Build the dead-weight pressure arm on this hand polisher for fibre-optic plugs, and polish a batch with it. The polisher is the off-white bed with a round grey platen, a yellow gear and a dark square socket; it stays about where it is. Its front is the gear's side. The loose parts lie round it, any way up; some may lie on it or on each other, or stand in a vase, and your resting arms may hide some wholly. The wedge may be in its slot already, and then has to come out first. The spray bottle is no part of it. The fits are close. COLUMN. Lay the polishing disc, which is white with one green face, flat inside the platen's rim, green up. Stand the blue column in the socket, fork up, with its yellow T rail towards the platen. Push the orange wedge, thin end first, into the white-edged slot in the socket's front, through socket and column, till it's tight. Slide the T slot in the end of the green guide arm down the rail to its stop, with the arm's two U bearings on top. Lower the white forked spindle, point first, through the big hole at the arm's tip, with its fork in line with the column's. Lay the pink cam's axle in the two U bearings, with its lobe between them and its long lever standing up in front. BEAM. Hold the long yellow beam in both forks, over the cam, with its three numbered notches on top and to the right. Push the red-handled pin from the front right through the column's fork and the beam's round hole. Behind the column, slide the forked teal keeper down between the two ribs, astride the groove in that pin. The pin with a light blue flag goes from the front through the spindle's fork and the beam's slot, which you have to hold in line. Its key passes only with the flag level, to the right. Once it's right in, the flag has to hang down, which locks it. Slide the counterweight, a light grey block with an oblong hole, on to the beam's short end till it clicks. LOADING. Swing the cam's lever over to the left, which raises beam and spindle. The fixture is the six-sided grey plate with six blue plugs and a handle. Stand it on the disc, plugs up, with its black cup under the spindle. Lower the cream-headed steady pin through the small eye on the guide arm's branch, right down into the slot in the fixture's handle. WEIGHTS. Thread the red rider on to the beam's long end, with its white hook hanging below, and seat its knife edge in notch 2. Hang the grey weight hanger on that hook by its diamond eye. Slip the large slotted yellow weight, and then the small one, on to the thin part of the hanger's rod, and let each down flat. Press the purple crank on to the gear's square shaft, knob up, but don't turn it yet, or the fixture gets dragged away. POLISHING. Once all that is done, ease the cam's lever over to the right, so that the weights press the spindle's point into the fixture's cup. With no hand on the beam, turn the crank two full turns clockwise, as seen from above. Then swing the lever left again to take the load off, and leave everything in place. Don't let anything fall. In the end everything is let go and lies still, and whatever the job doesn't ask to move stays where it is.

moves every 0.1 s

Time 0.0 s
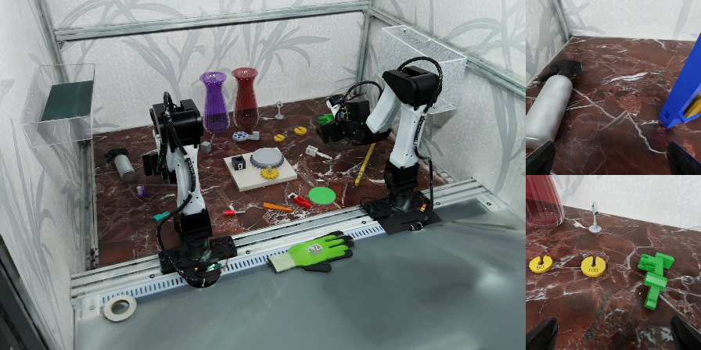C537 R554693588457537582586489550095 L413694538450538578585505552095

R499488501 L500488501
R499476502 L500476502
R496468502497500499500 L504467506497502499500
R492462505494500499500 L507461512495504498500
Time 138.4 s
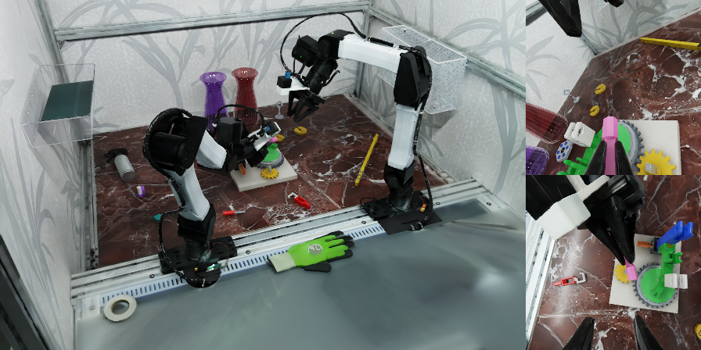C537 R518656533450582473452499587034 L503675531563522574553557438009

L517458498523510495492
L515459498522508495492
L515462497521508495492
L514463497520508495492
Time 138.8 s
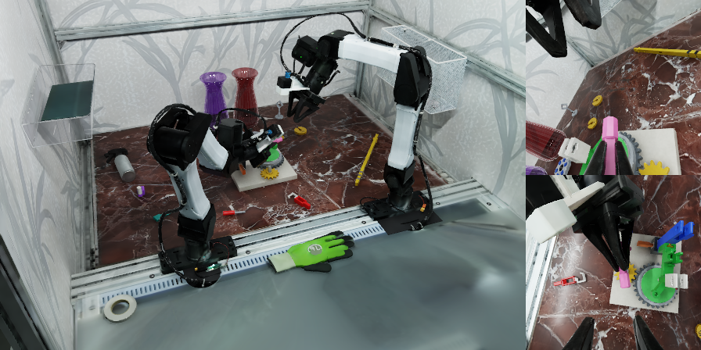C537 R518656533450582473452499587034 L506674530569518570548561437009

L514463497520508495492
L513464497520508495492
L511464497519506495492
L509463498517504495492
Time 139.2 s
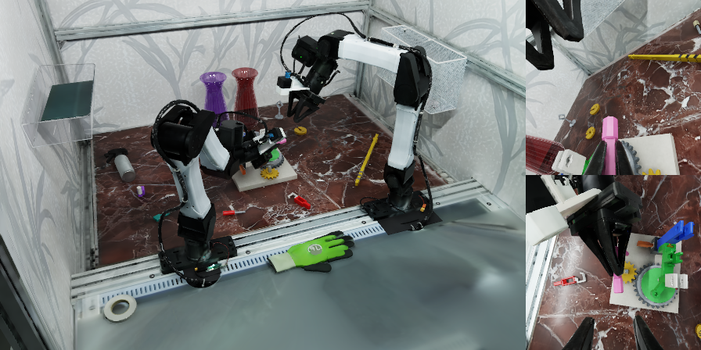C537 R518656533450582473452499587034 L509675529573515566543564437009

L507462499516502495492
L505463501515501494492
L504463501515501494492
L504463502515501494492
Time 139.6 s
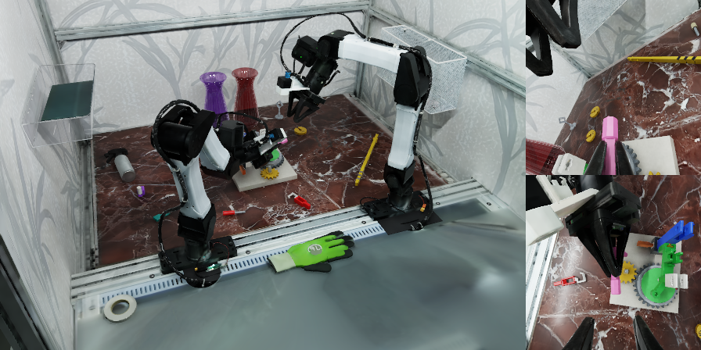C537 R518656533450582473452499587034 L510674529574514566542566438009

L504464502514501494492
L503467502513501495492
L502470502512500495492
L502474502510500496492
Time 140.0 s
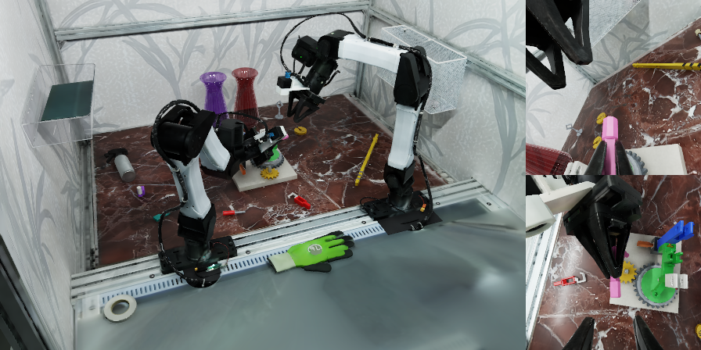C537 R518656533450582473452499587034 L510670529575508566544568441009

L501479502508500497492
L500485502505499498492
L500493501
hold
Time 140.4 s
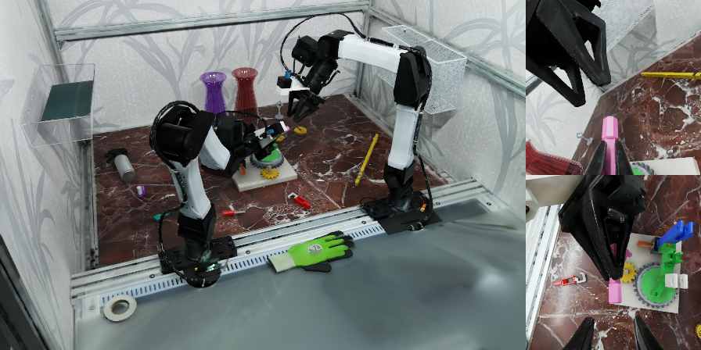C537 R518656533450582473452499587034 L511665529576502566545571446009

L499503501
L499503501
L499503501
L499503501
L499503501
L499503501
L499503501
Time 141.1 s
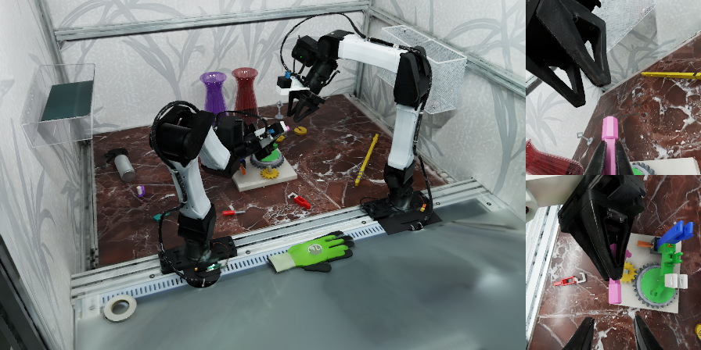C537 R518656533450582474452499587034 L511665529575502566545571446009

L500503500
L500502500
hold
hold
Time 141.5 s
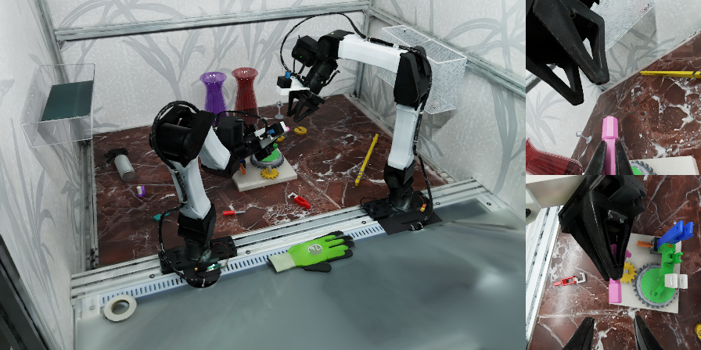C537 R518656533450582474452499587034 L511665529575503566545571445009

hold
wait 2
R497505498
R494509497499500500500
R492513495498500501500
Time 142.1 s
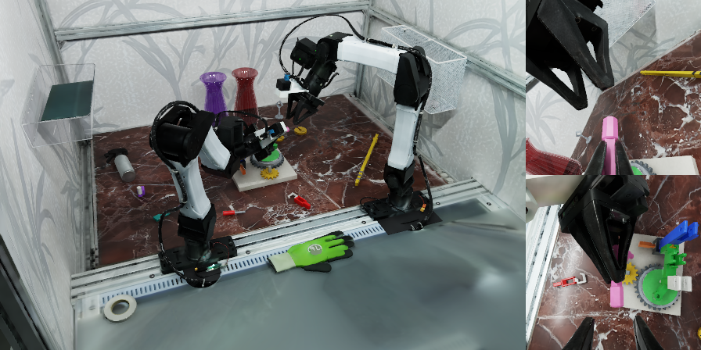C537 R517658533450582473451499587034 L511665529575503566545570445009

R491512497
R492508498
R492504499
R492504499499500502500
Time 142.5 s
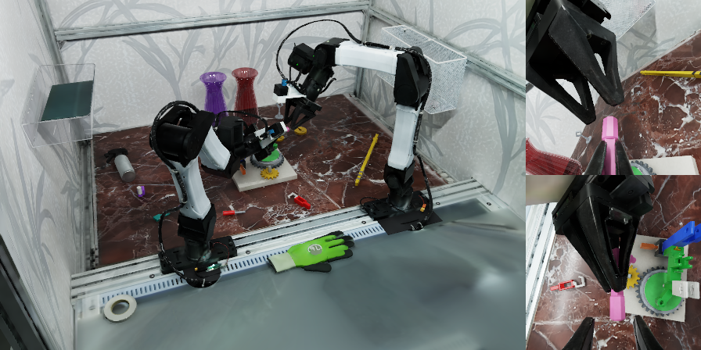C537 R515661532450582472451499587034 L511665529575503566545570445009

R493506498
R494507497
R495506497
R494506498
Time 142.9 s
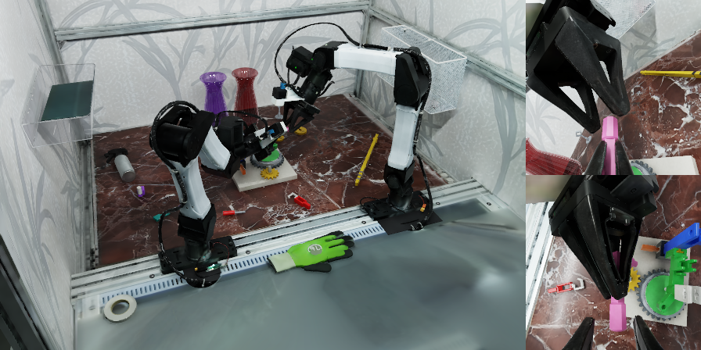C537 R514663531450582472450499587034 L511665529575503566545570445009

R494506498498500501500
R494505498
R496503499
R497501499
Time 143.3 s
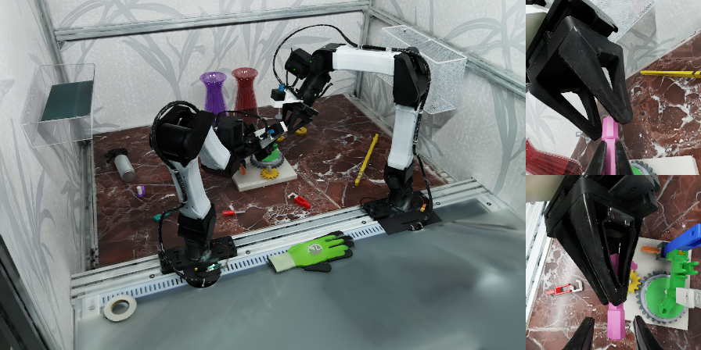C537 R513664531450582472450499587034 L511665529575503566545570445009

R498500499
R498500499
R498500499498501501466
R498501499498501501466
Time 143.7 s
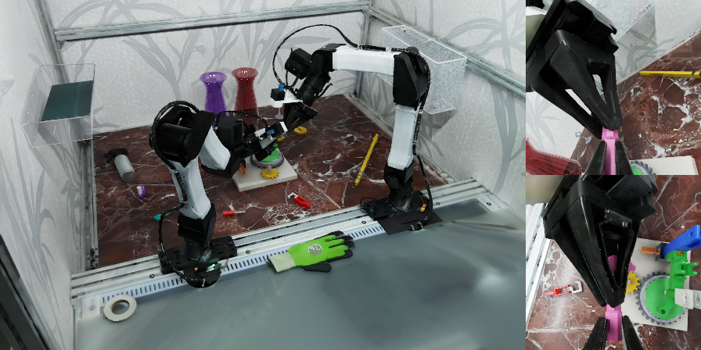C537 R513664531449581472450499587014 L511665529575503566545570445009

R499501499499500500486
R499500498499500500487
R499500499499500500487
R499500499499500500487
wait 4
L499499501501500500515
L500499500501500500515
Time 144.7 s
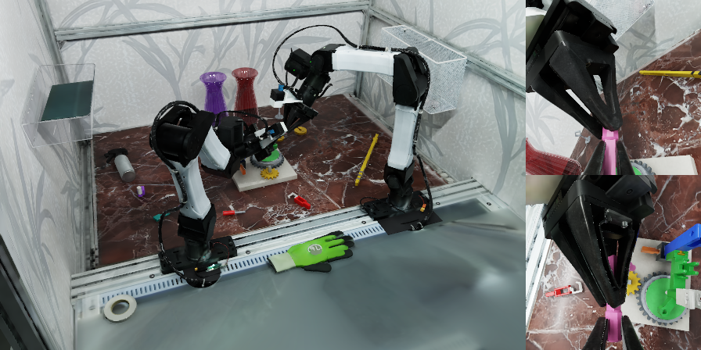C537 R513665531449581471451501587013 L511665529575503566545570445016

L500499500501500500513
R501498501
R502497502 L500503500
R502497502 L500502500
R502497502 L492502494
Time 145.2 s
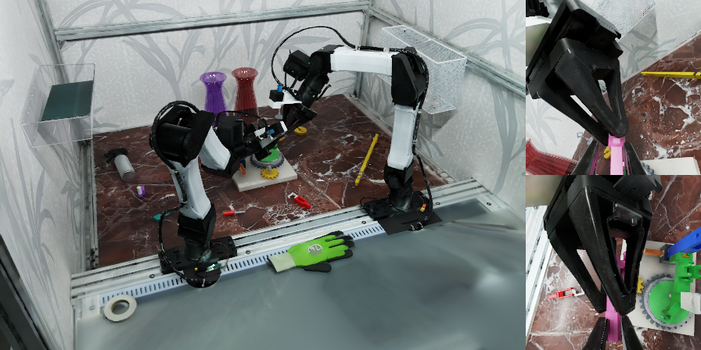C537 R512665530449581469450502587013 L511665529575502566545571446023

R502497502 L483503487498500500500
R502497502 L477504480
R503498502 L474506477497500501500
R505499501 L483504485496501501500
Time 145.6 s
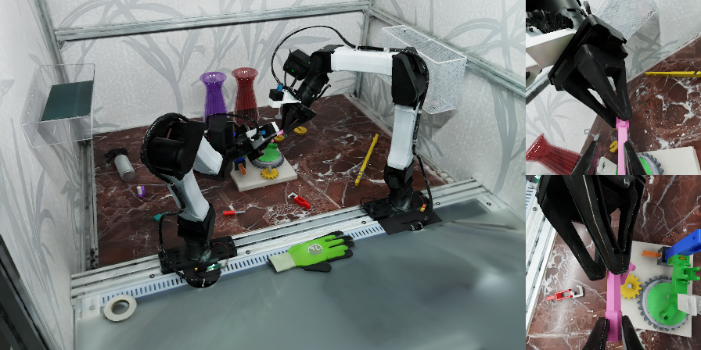C537 R512665530449580470450501587014 L504661525574498567547572450023

R504499501 L492506492495502501500
R502498501 L500510495492503502500
L501509498492502502500
L499504499493501501500
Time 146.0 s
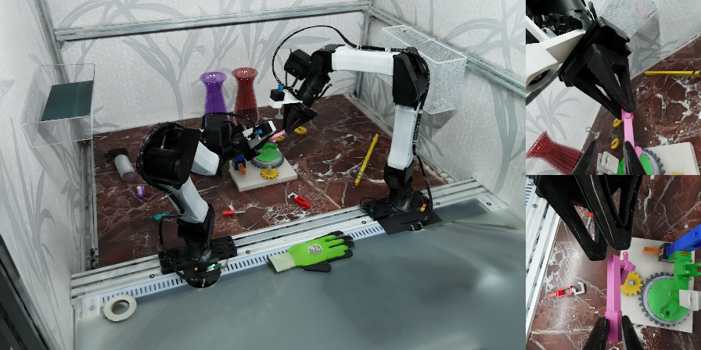C537 R513665530450581470451501587014 L503660523574500567547572448023

L498500501494500501500
L496503502492500501500
L494505503491499500500
L493507504491499500500
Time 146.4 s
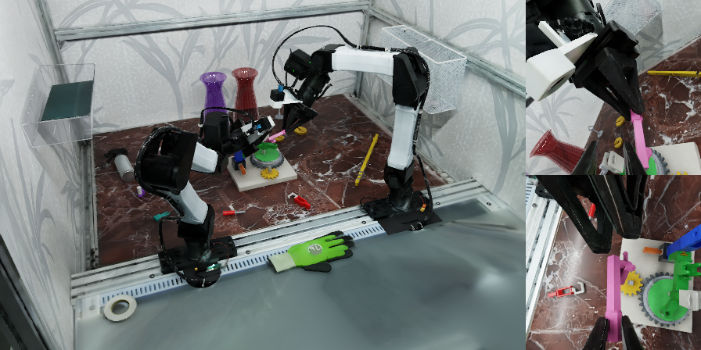C537 R513665530450581470450501587014 L501657524573501568547571448023

L493508504490499500500
L493508503490498499500
L493506503490498499500
L493507502490498498500
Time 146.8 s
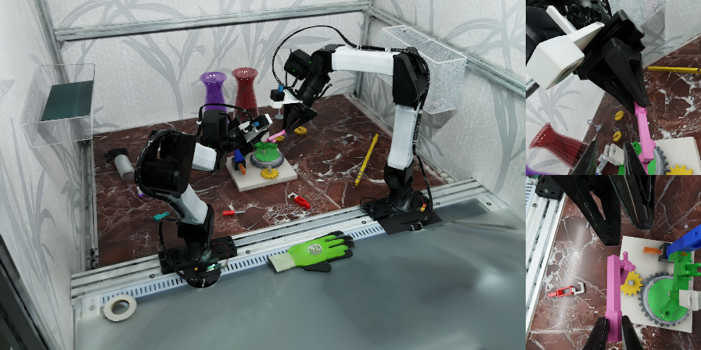C537 R513665530450581470450501587014 L499657525571504570549569446023

L491507504490498498500
L491507503490498498500
L492507503490498498500
L492506502490498498500
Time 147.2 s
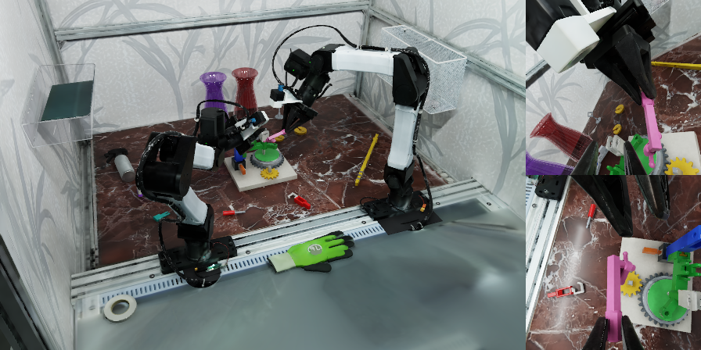C537 R513665530449581471450501587014 L496658526569507572551566445023

L490506502489497498500
L488506502489497497500
L487507502488496497500
L483508503486495496500
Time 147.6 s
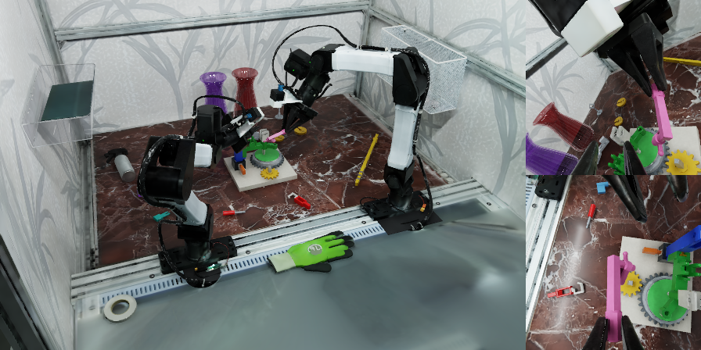C537 R513665530449581471450501587014 L492657528565510576556562444023

L480509503483494495500
R497500505506499498490 L475508502482492494500
R494499509511498497490 L476510499481492493500
R493500512514497495490 L479512497481493493500
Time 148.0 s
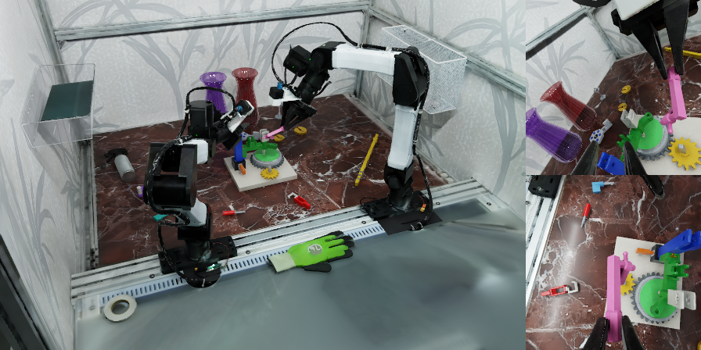C537 R511662532448582476450494586014 L483656529557516581564554445023

R496506508510497494490 L487513497484496494500
R499512508508498492490 L490513496486497494500
R501515507506499491490 L491512496487497495500
R500513506506498491490 L491509495489497495500
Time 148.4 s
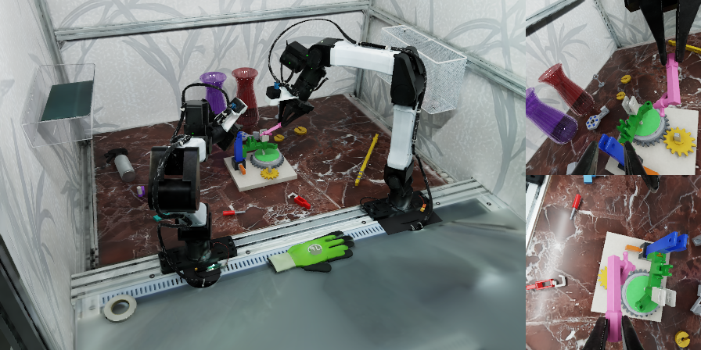C537 R510661534451585483447486584014 L479658529553522582569546444023

R499511505505498492490 L492506496490497495500
R499511505505498492490 L492506496490497495500
R500512504505499492490 L492506496490497495500
R500512504505499492490 L492506496491497495500
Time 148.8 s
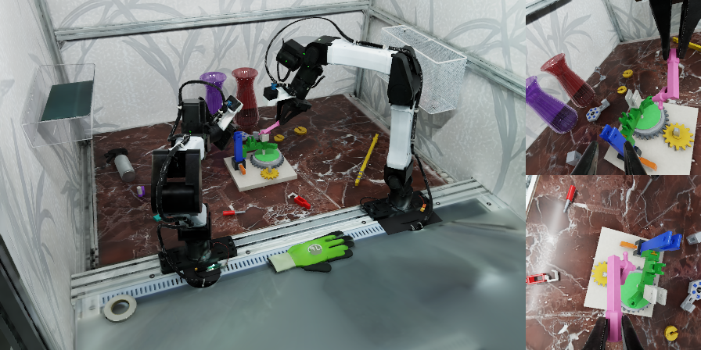C537 R508661536453588488445482582014 L476658528549525583573541445023

R501512503503499493490 L495506497492498495500
R502512502502500494490 L498506497493500496500
R502513501500500494490 L500505498495501497500
R502513500500500494490 L501504498496501497500
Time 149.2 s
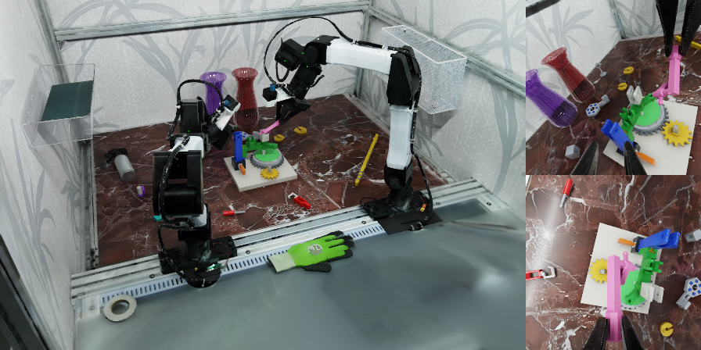C537 R508661536455589490445481581014 L474659528548527584574539445023

R502512500499500495490 L501504498496501497500
R502510500499500496490 L502504498496501497500
R501506500 L501503498497501498500
R501504499 L501502499
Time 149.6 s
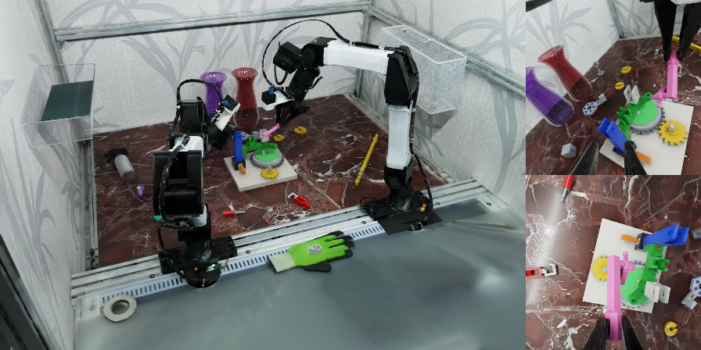C537 R508663537458590490444483581014 L475659528549528583575536444023

R501502499
R501502499
R500502499
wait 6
R497500505507498497490 L488500497495495497500
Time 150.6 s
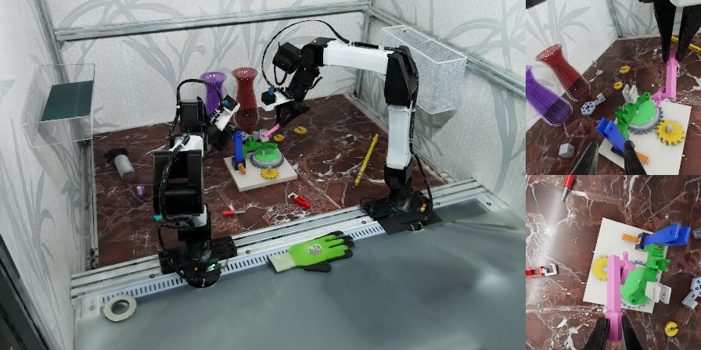C537 R508663536459591490444483581014 L474660528549528582575534443023

R492499510514496494490 L477501494490490494500
R488497515520494492490 L470501489486486492500
R487493520524494493490 L471502483484485490500
R489493522526494493490 L474506479482485488500
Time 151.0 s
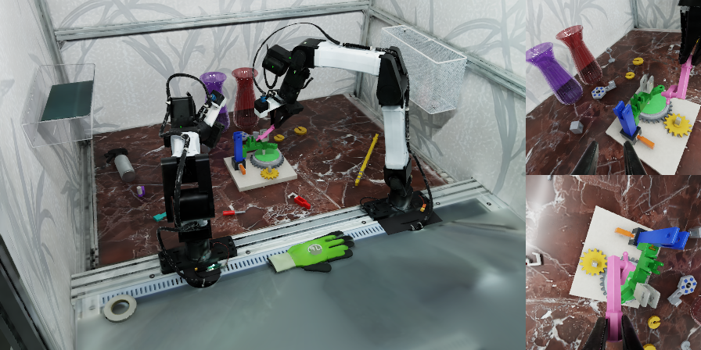C537 R505665538465594500437477575014 L465658526540533586584526452023

R490494524527495492490 L475510476481485487500
R489496523526495492490 L478512474481485486500
R489496522525496493490 L482512473482486486500
R492494519519497496490 L491510478486490488500
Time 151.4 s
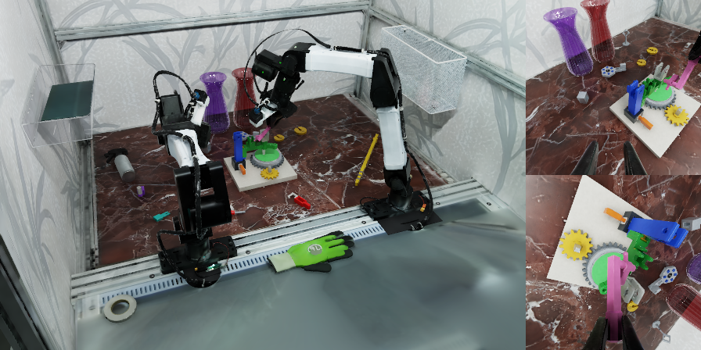C537 R501667542475595520429468562014 L455658519527543586594508467023

R491491518517498498490 L499509485490496492500
R490489518516498500490 L503508491494499495500
R489490515514499501490 L503506495496500497500
R489491513512499501490 L503503497
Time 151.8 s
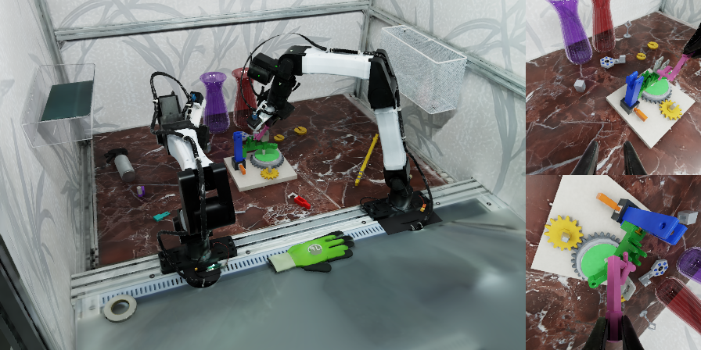C537 R500668544478593530426464556014 L455660517526547584595501469023

R491491511510499501490 L502502498
R492491511509499501490 L502501498
R492490510508500502490 L502500499
R492490509507500503490
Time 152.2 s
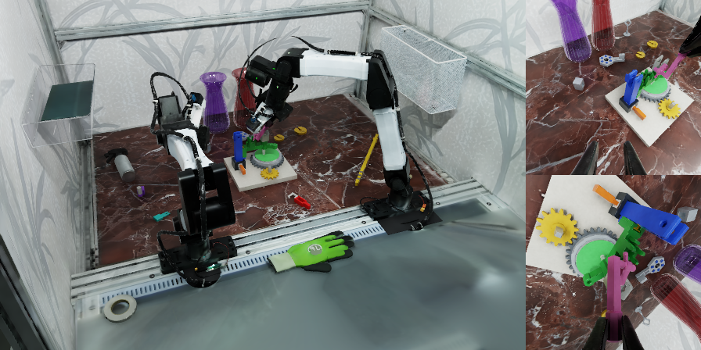C537 R499668545479592534424463553014 L455660516527548584595500470023

R491490509507500503490
R492490508507500502490
R492491508507499502490
R492491508507499502490
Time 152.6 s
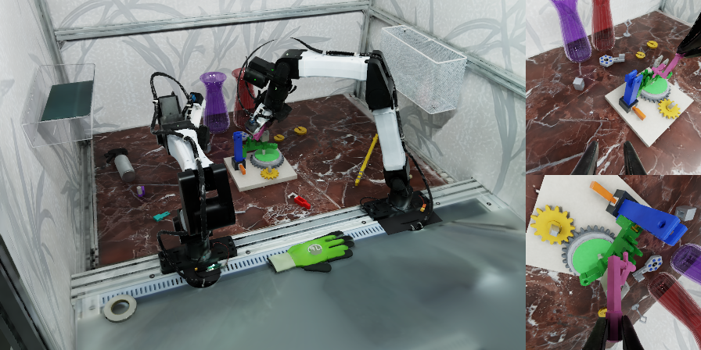C537 R499669545480591537423462551014 L455660516527548584595500470023

R492491508507500502490
R493492508507500502490
R492493508507500502490
R492493508507500502490
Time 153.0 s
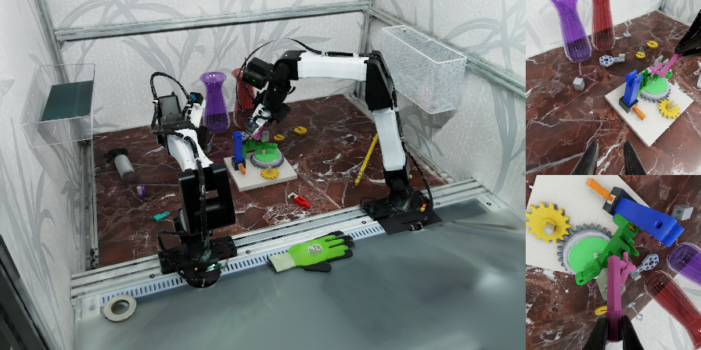C537 R498668546480589540423460549014 L455660516527548584595500470023

R493494508507500502490
R493495507507500501490
R494498507506500501490
R495501507505500501490
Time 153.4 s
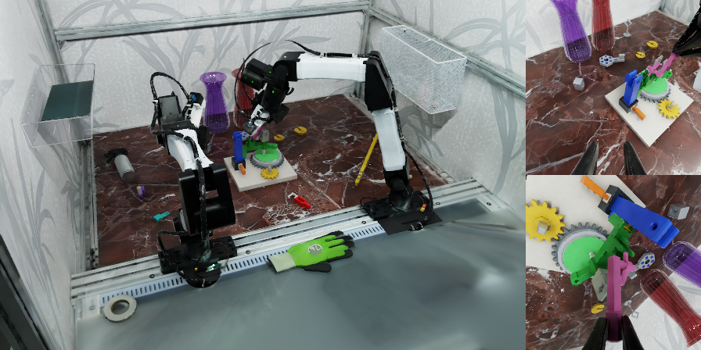C537 R496669546479588543422459547014 L455660516527548584595500470023

R496503506504500501490
R497505506504500501490
R499503505
R499500504
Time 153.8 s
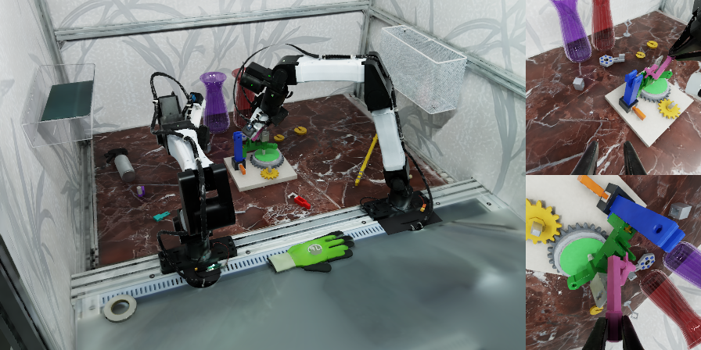C537 R496671547479587544422458547014 L455660516527548584595500470023

R499497504
R499496503
R499496503
R499496504
R499495503
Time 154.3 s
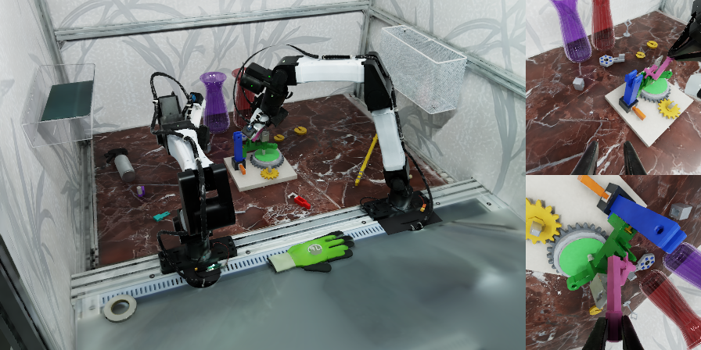C537 R496671547479587544422458546014 L455660516527548584595500470023

R499495503
R500496502
R500496502
R500497501
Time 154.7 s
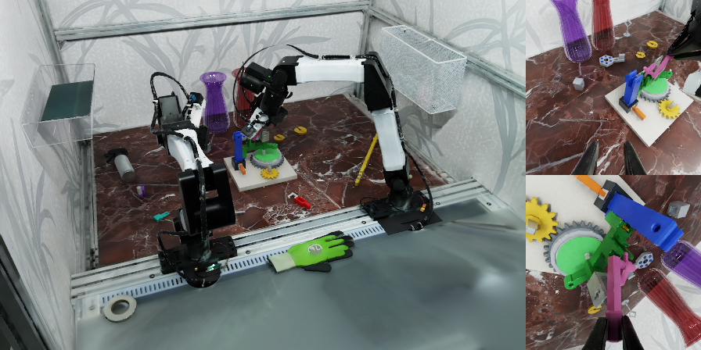C537 R496671548479586546422457546014 L455660516527548584595500470023

R500497500
R500498500
R500498500
R500498500
R500498500
R500498500
R500498500
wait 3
R500500500
R500503500
R500505499
R500507499
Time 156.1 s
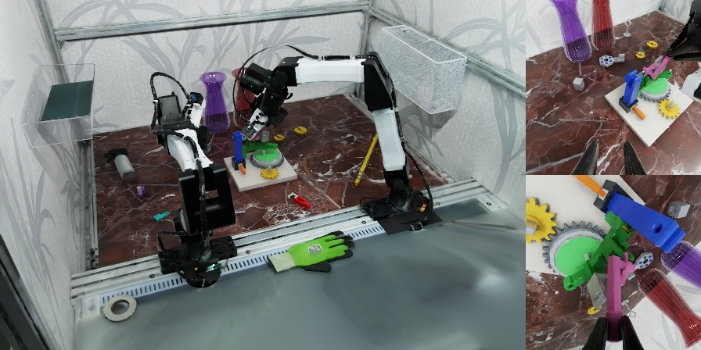C537 R496672548479586546422457546014 L455660516527548584595500470023

R500506499
R500506499499499501490
R500506499
R500506499
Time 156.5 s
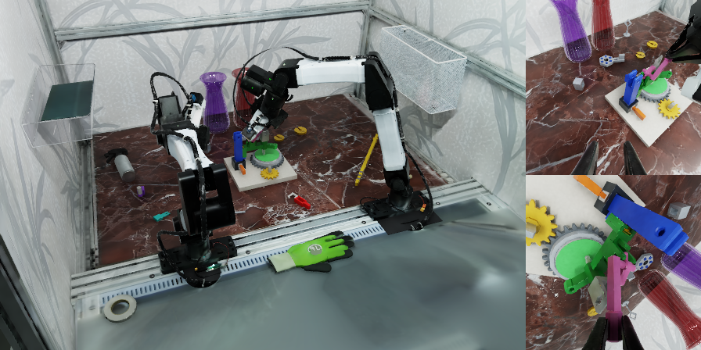C537 R496673548478586546423456545014 L455660516527548584595500470023

R500507499
R500507499
R500506499
R500504499
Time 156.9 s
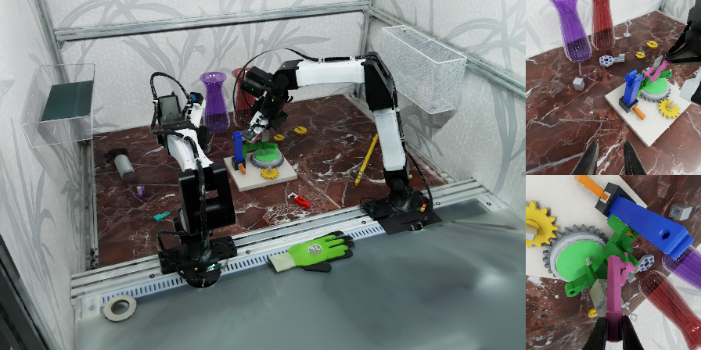C537 R496674548478586546423456545014 L455660516527548584595500470023

R500503499
R500503499
R500503499
R500502499
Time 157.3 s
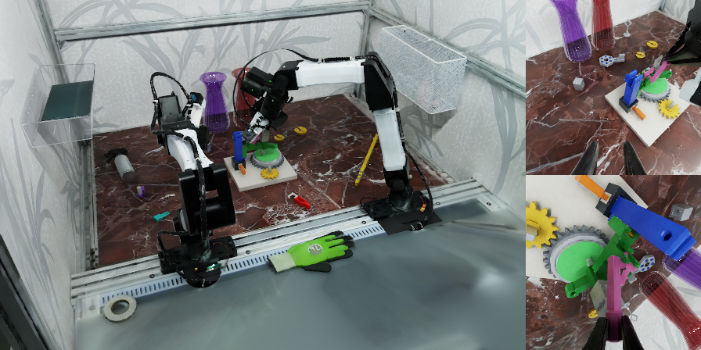C537 R496674547478586546423456545014 L455660516527548584595500470023

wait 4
R500499500
R500499500500500500516
R500499500500500500516
R500499500500500500514
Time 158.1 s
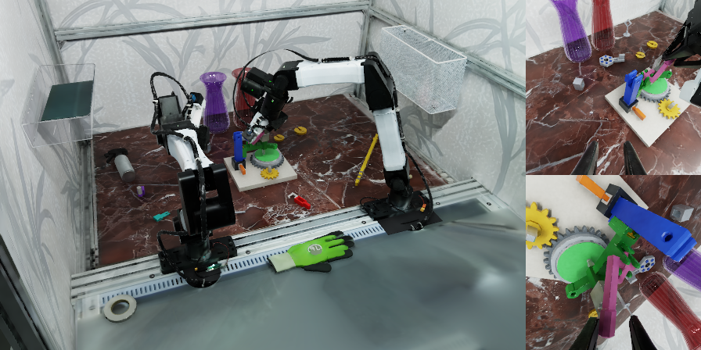C537 R496674547478586545422456545028 L455660516527548584595500470023

hold
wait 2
R501494498
R502490496
R503487495
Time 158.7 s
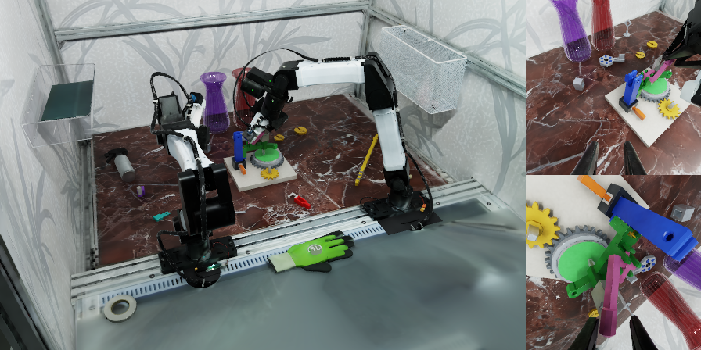C537 R496674547478586545422457545028 L455660516527548584595500470023

R503485494
R509482489499506503500
R516480484498512504500
R521487485497519506500
